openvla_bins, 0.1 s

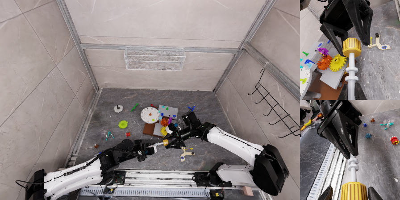R 93 239 680, -88 46 14, -15 -54 82, 50. L 13 254 675, 84 -7 53, 20 96 -19, 10. Camera 849, 3 -65 -76

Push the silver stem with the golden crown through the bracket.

128 128 128 128 128 128 134 128 128 128 128 128 128 0
